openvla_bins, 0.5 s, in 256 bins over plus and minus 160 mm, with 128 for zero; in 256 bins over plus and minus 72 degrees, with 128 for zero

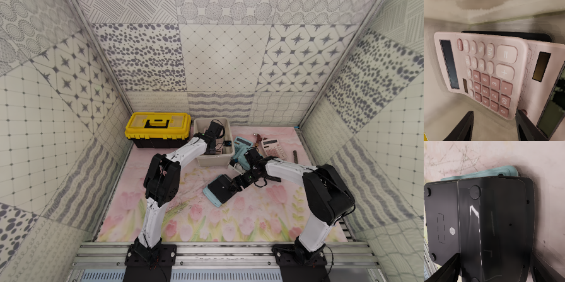R 117 234 796, -60 59 54, 61 -10 78, 79. L -13 16 893, -1 2 100, 0 100 -2, 49. Camera 799, 0 -63 -77

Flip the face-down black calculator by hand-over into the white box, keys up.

128 128 128 128 128 128 159 126 115 109 126 126 128 139
